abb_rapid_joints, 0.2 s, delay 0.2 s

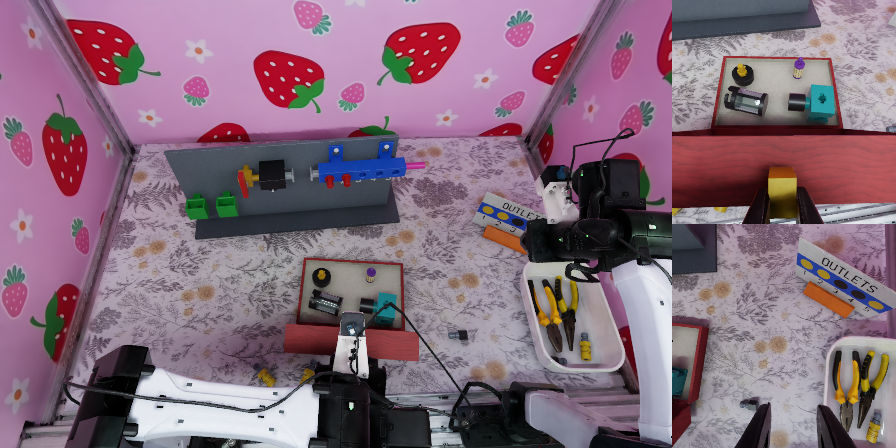R joints -6 65 78 -74 -3 -6, 256 -326 264, 50 0 -87, 0 -100 0, 32. L joints -96 92 75 -69 -49 -87, 99 1 190, 74 -11 -67, -12 -99 2, 16. Camera -90 42 874, 55 -4 -84, -5 -100 1
T_ROB_R: MoveAbsJ [-6.1,65.4,78.2,-74.4,-2.8,-6.3], vmax, fine, tool0;
T_ROB_R: g_MoveTo 31.6;
T_ROB_L: MoveAbsJ [-95.5,91.5,74.9,-69.0,-48.6,-87.0], vmax, fine, tool0;
T_ROB_L: g_MoveTo 16.2;

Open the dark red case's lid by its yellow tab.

T_ROB_R: g_MoveTo 32.3;
T_ROB_L: MoveAbsJ [-96.1,93.0,74.6,-69.4,-43.5,-88.7], vmax, fine, tool0;
T_ROB_L: g_MoveTo 12.0;
